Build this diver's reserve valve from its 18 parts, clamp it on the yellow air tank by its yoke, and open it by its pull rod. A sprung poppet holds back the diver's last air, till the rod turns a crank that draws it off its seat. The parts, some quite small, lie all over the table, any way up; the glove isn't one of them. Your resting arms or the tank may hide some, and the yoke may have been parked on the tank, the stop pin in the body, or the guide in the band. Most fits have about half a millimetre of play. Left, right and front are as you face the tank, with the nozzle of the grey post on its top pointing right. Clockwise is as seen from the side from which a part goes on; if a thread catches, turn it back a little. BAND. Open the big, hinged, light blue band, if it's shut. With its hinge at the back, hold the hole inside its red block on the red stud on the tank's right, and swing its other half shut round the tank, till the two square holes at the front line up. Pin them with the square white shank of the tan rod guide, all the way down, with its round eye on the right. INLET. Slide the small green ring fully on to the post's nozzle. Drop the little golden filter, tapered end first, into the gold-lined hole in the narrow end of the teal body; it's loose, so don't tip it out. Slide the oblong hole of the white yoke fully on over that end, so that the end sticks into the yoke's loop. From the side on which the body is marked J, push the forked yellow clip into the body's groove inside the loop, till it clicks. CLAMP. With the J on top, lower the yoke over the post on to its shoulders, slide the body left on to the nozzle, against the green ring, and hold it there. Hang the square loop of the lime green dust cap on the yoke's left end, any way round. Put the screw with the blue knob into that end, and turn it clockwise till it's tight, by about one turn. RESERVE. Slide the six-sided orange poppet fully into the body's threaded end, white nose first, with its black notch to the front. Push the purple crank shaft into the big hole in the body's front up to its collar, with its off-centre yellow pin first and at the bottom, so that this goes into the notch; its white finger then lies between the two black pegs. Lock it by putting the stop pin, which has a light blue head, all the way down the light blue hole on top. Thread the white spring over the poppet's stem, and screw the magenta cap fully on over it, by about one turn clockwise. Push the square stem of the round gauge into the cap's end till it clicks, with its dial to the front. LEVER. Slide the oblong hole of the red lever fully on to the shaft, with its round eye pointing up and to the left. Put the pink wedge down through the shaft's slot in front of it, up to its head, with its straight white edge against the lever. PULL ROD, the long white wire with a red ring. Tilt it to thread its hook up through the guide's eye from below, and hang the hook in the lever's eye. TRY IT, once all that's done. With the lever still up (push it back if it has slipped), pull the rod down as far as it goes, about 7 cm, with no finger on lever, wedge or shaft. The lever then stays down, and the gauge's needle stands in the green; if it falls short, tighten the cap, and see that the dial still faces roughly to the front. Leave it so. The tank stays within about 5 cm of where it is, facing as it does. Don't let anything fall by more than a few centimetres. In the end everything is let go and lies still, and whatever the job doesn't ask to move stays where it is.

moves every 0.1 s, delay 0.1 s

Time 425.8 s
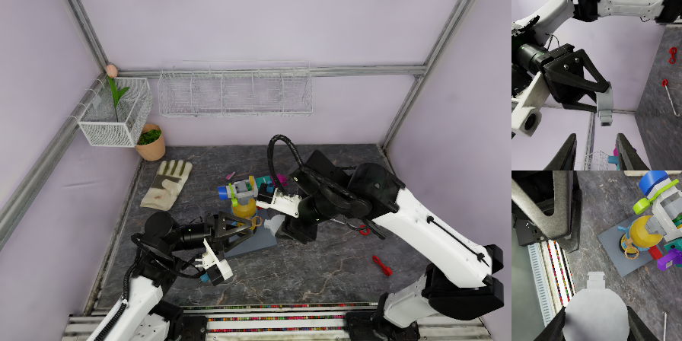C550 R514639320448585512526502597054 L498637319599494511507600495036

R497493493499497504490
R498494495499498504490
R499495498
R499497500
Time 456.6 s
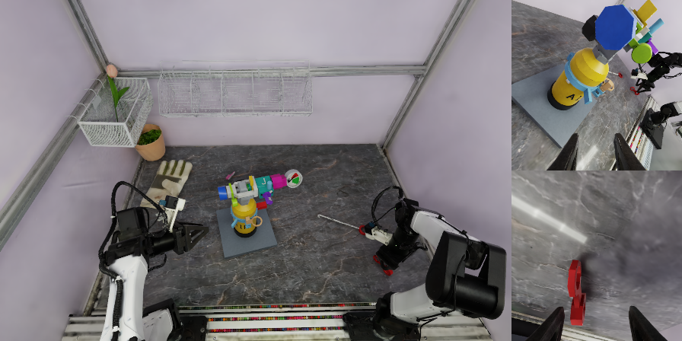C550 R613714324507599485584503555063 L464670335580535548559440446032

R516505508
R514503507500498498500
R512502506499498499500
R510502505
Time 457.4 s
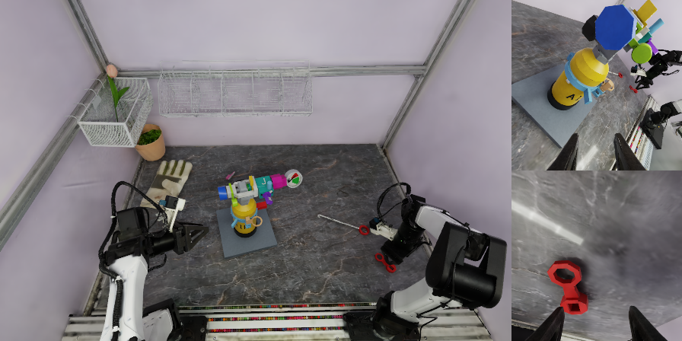C550 R618714328507599486584502554063 L464670335580535548559440446032

R501496491495499499500
R496493492496499499500
R492491494498500500500
R490491496
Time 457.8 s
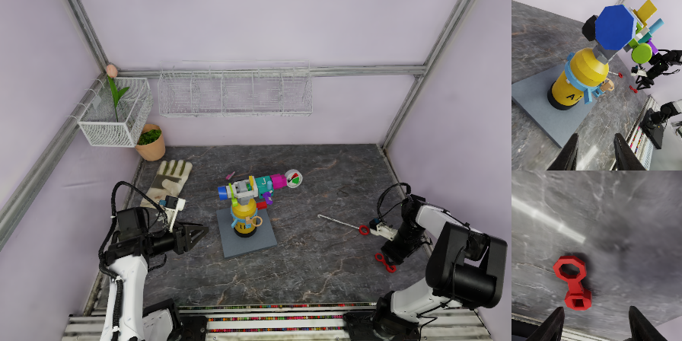C550 R617713327506599484584504555063 L464670335580535548559440446032

R490492498
R491494498
R494496498
R494497498
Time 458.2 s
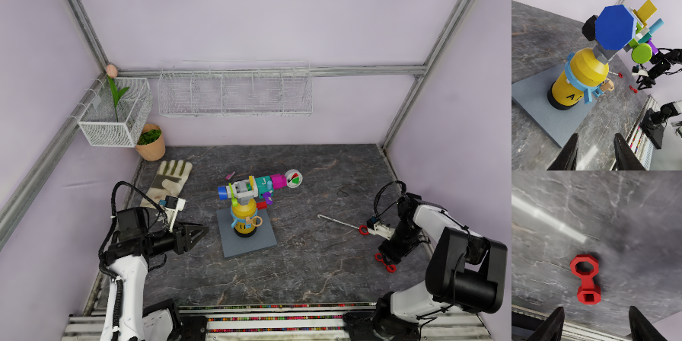C550 R614711327506599484583504555063 L464670335580535548559440446032

R493496499500501499500
R492496500
R493496500
R496498500
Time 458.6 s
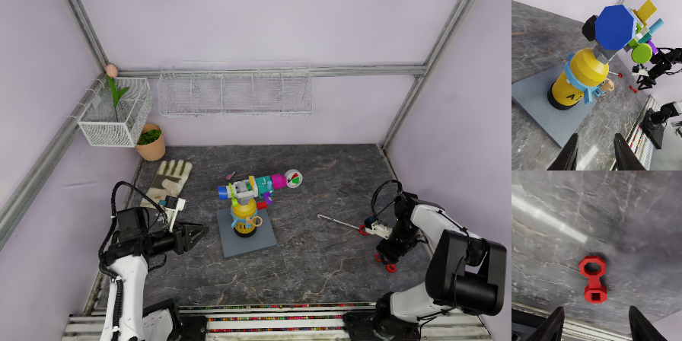C550 R612710327507598484584503555063 L464670335580535548559440446032

hold
hold
hold
R503495494499498499500 L495502505508499505500
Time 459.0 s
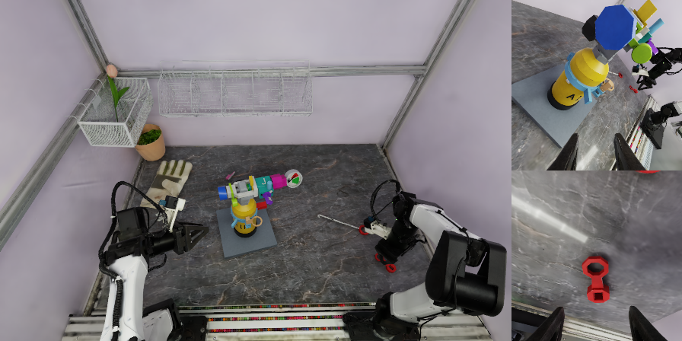C550 R611709327507598484584503554063 L464670335580535548559440446032

R507490489498496498500 L489503510515498511500
R511487488500494496495 L481501515523495517500
R513487490502493494495 L474501518527493521500
R511498490501494496500 L472500517527493522500
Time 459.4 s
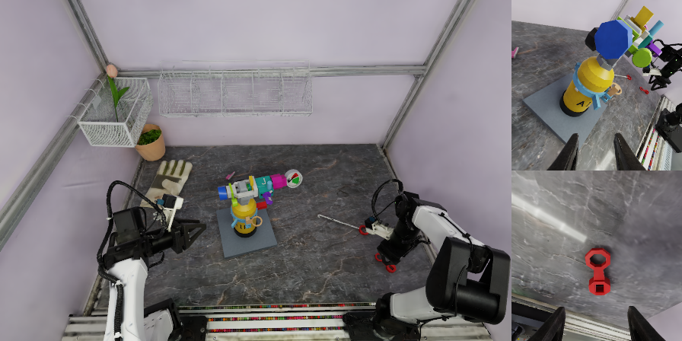C550 R612706325508599486583501556059 L461668338575535556566455440032

R506509489499496497500 L473498516526493522500
R504514489496497499500 L476498513522494519500
R503512493497498499500 L479497510519494516500
R505507498 L482497508515495513500
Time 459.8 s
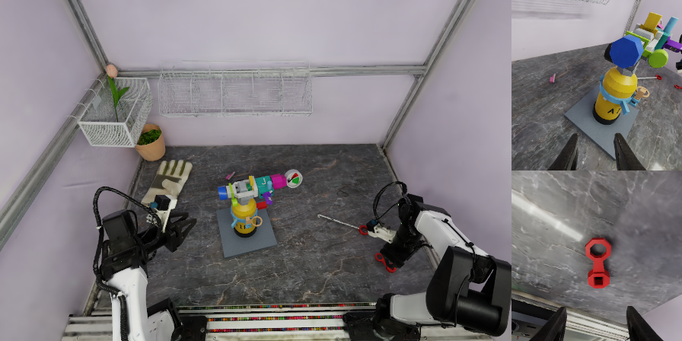C550 R613706323510599487581499559058 L453666342564533570576485437032

R504507497 L486498506512496510500
R504507496 L491501504507497507500
R504507496 L494505503503498504500
R503506496 L496507502
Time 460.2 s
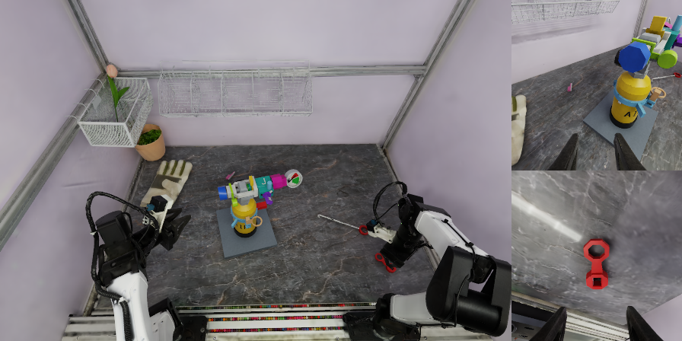C550 R613707323510599488581499559058 L449663344558529576579499439032

R502504497 L497508501
R501502499 L497508501
L497508501
L497507501
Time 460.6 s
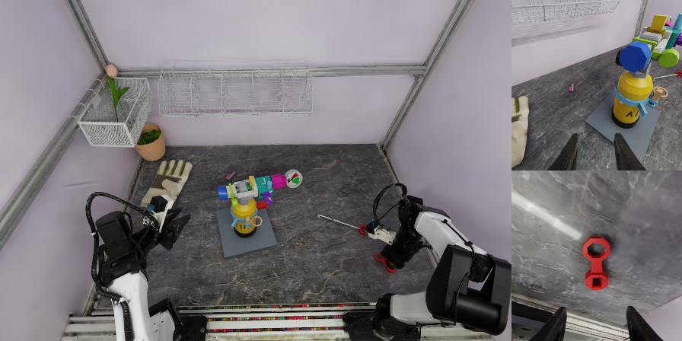C550 R614708323511598486580499560058 L449663344558529576579501439032

L498504500
hold
hold
hold
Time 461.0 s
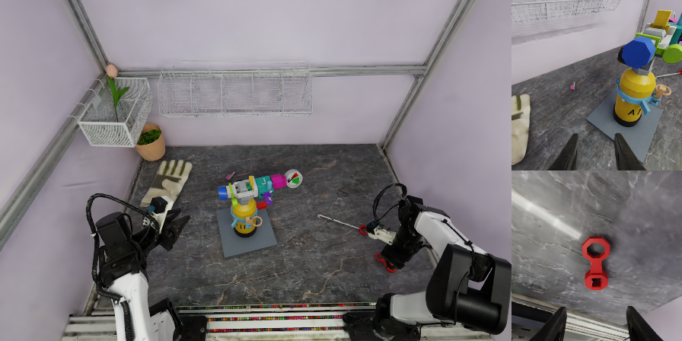C550 R614708323512598486580499560058 L449664344557530577580501440032

hold
R501507499
R502514498
R502519498
R502518501
R503512505
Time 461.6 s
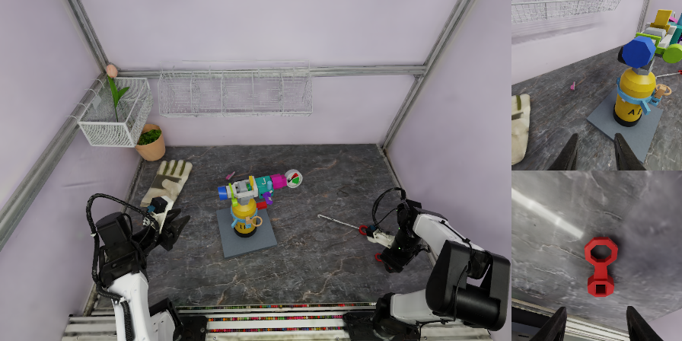C550 R614712321511598484581501559058 L449664344557530577580501440032

R503510506
R503509505
R502509503
R501509502
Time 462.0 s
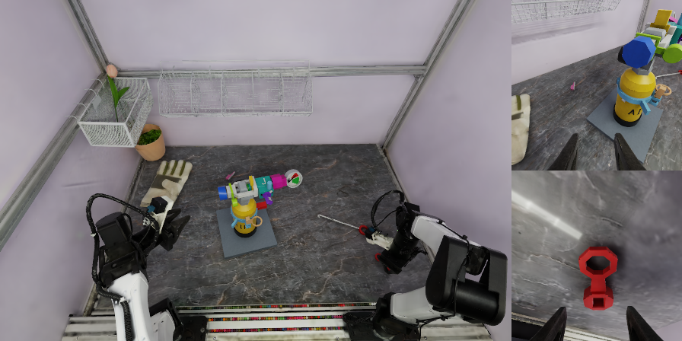C550 R615716321511598485580500559058 L449664344557530577580501440032

R501509502
R501509502
R501506503
R501503503
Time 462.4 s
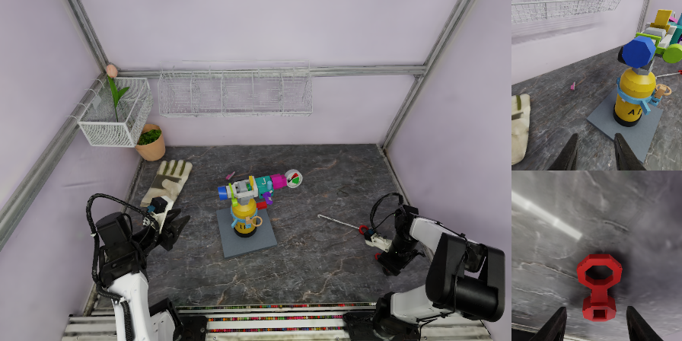C550 R615718321511598485580500559058 L449664344557530577580501440032

R501501503
R500501502
hold
hold
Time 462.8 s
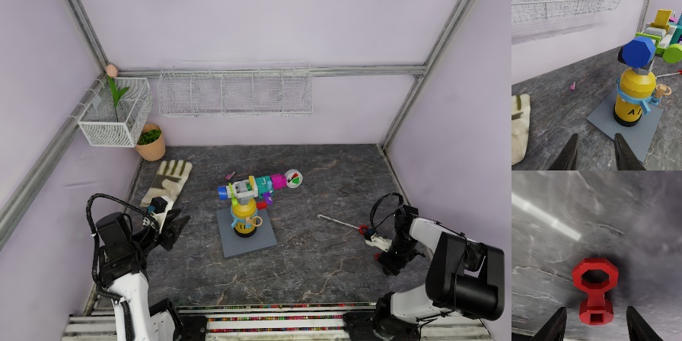C550 R615719321512598486580499559058 L449664344557530577580501440032

hold
R500500501500499500460
R500500500499499500460
R500500500499499500462
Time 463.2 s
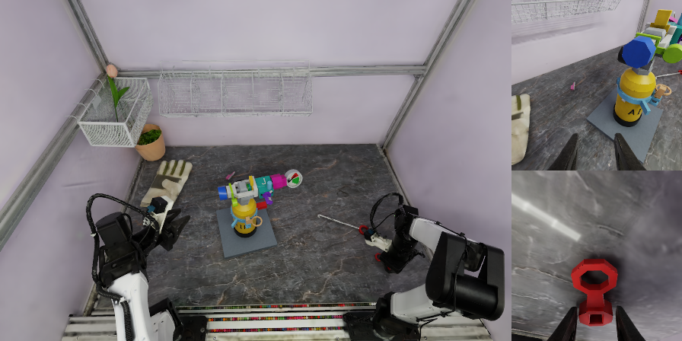C550 R615719322512598486580499560033 L449664344557530577580501440032

R500500500500500500473
R500500500500500500473
R500500500500500500473
R500489499499500500490
R500478497498501500490
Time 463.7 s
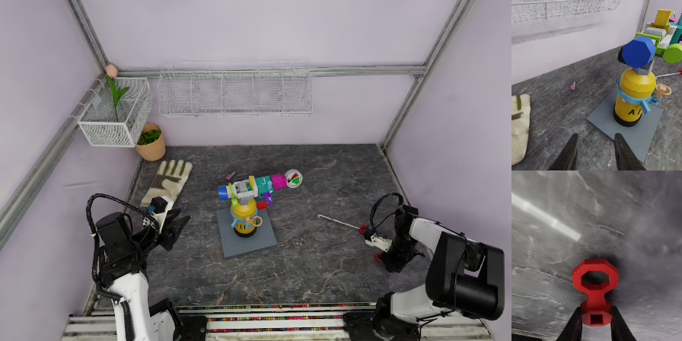C550 R615719322512598486580499560028 L449664344557530577580501440032

R500471499499501500490
R501468502
R501476501
R500485498
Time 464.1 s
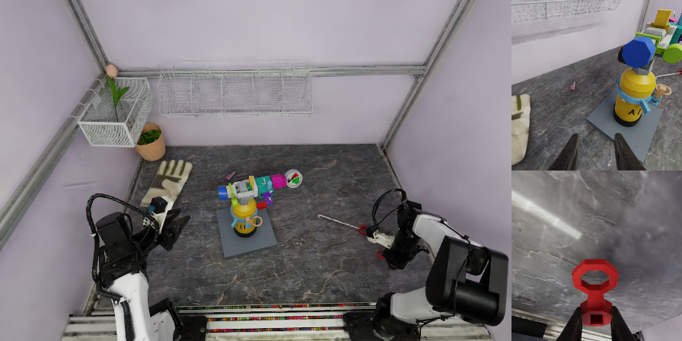C550 R615713322511598485580500560028 L449664344557530577580501440032

R500491497
R500492499
R501493501
R501493502503501499490
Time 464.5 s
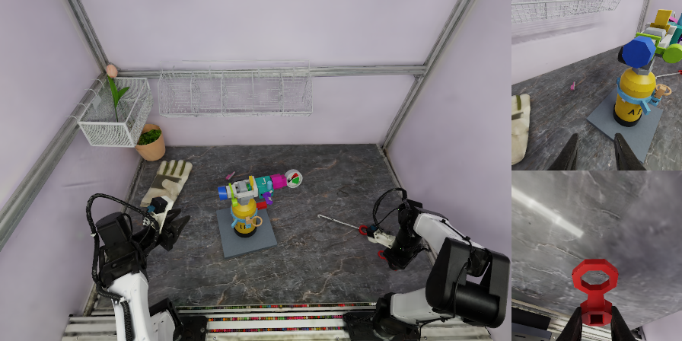C550 R615712321510598483580502560028 L449664344557530577580501440032

R502493502503501499490
R501495503
R501498502
hold
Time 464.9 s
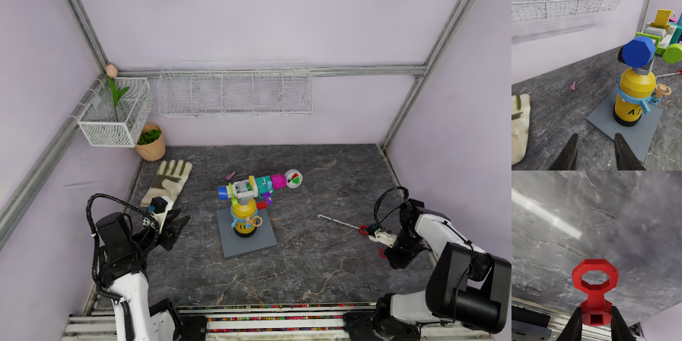C550 R615710322511598486580499560028 L449664344557530577580501440032

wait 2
R502492510504499496490
R504483521507498492490
R506469544517496484490
R505459562526494478490
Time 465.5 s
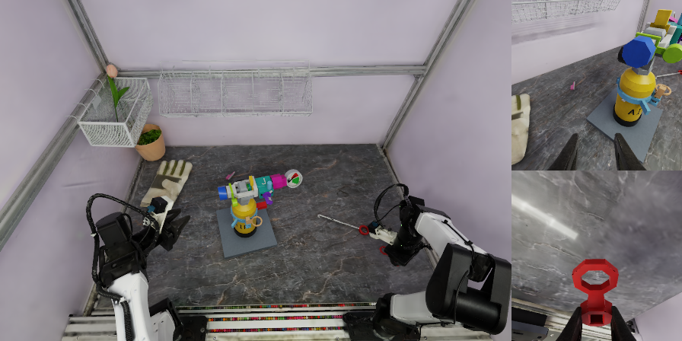C550 R616707325516598490579494560028 L449664344557530577580501440032

R497450575534495476490
R490444582540496476490
R478438581544497480490
R470434577547498484490
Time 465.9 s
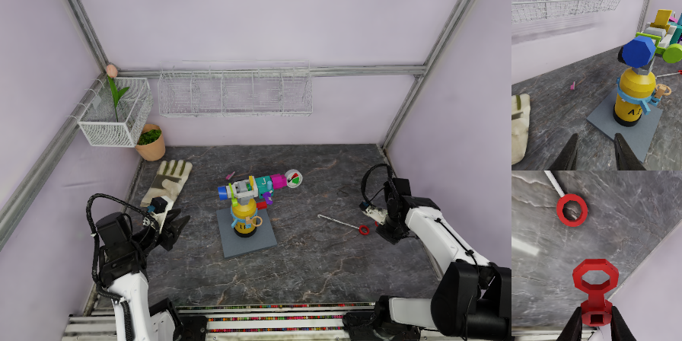C550 R612694345536591521567460562028 L449664344557530577580501440032

R461430568549499489490
R455425562550500494490
R447422551550501500490
R442418543550501505490
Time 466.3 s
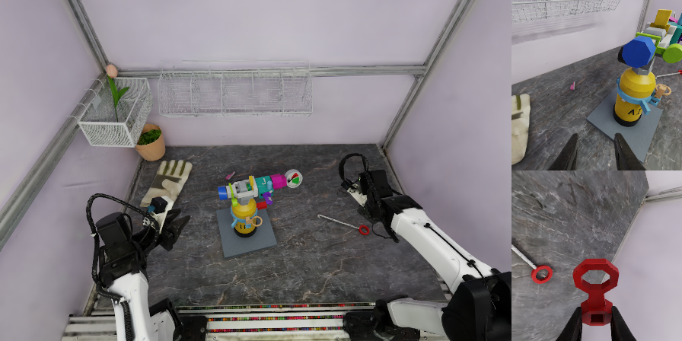C550 R597677363542571557556431545028 L449664344557530577580501440032

R437418529549500511490
R435419518548500515490
R432429504544499519490
R430439495539498521490
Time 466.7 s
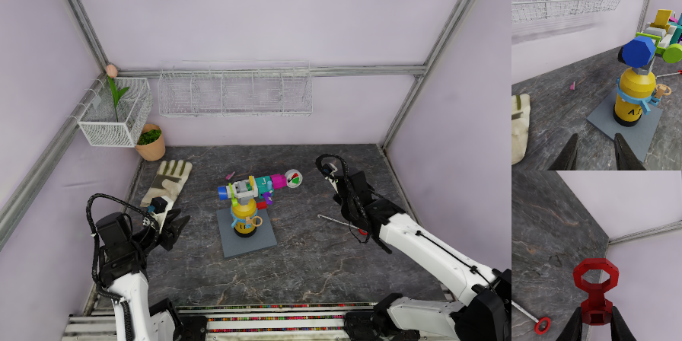C550 R575660370532545583558421521028 L449664344557530577580501440032

R429450482533497522490
R430458473529495523490
R430473464522493520490
R431487458517492517490
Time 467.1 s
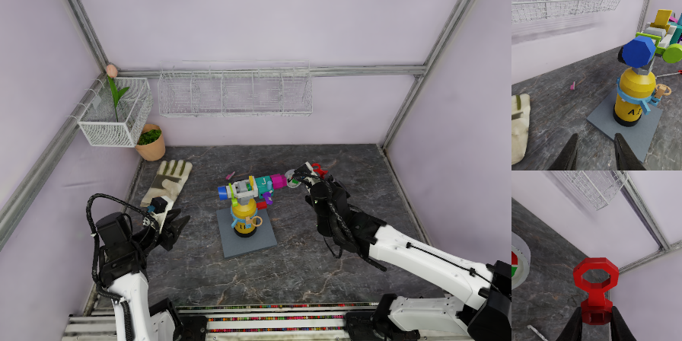C550 R549646363514524596568428508028 L449664344557530577580501440032

R438501457512491511490
R445509458508491507490
R457512464506492503490
R463512469505492502490
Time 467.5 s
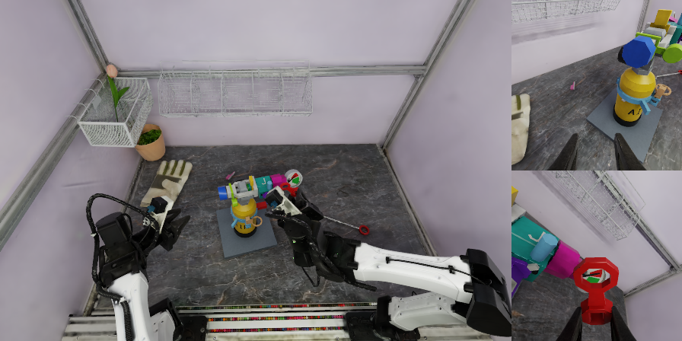C550 R526648349497516599570430513028 L449664344557530577580501440032

R468513476503493500490
R469514481502492499490
R477510495502495499490
R483505507503498500490
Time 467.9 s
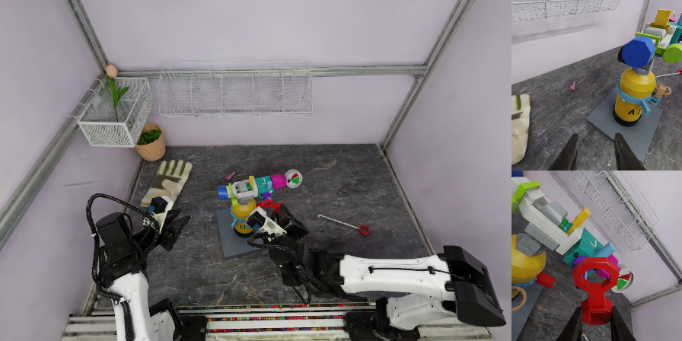C550 R516654341488516598564426519028 L449664344557530577580501440032

R489500509503499502490
R492496506503499504490
R494493502502499506490
R494493500502499507490
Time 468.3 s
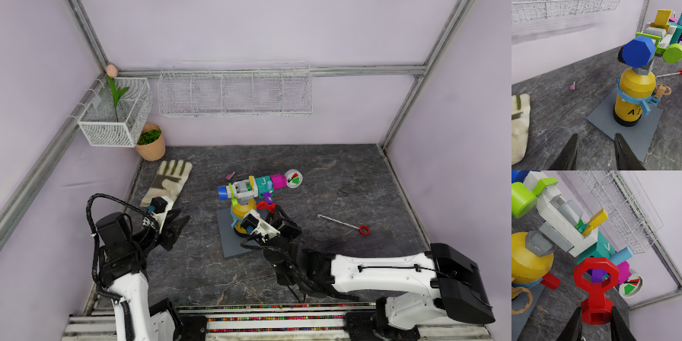C550 R513656343488516598561423520028 L449664344557530577580501440032

R495494500502499506490
R495494500502499506490
R495495500502499505490
R496497500501500504490
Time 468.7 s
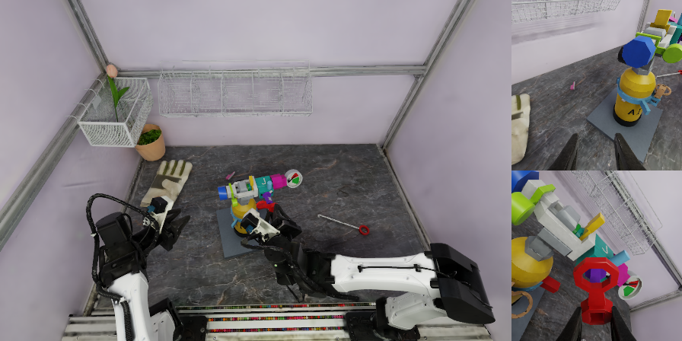C550 R513655343487514598563425519028 L449664344557530577580501440032

R498499500
hold
hold
hold
